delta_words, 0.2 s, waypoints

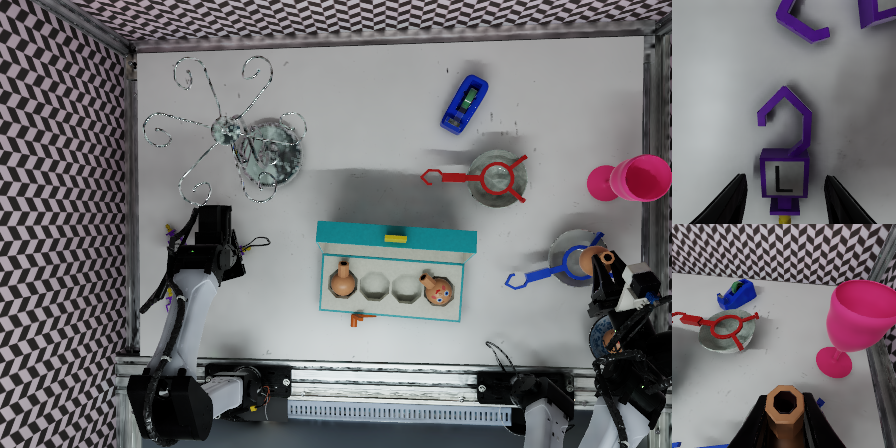R 392 901 -85, -20 40 89, 98 1 22, 22. L -343 1047 -92, -18 98 -4, -27 -1 96, 51. Camera 1071, -10 99 -2, 100 10 0

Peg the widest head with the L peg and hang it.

R tipaway 0 close 7 L left 2 down 10 near 1 ccw 1 open 1
